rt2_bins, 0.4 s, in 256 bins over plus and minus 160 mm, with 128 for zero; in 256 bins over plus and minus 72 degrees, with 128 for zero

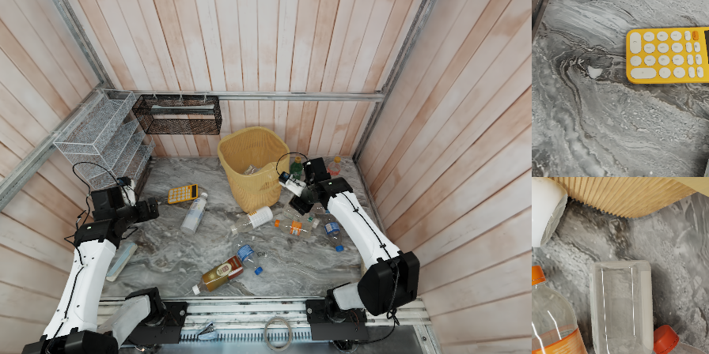R 333 -189 208, 46 24 -85, 77 -59 25, 69. L 292 366 226, 72 14 -68, 20 -98 1, 94. Camera -125 -57 882, 64 -2 -77, -2 -100 1

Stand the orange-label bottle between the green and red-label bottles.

0 111 148 138 113 146 144 70 128 128 128 128 128 128 1
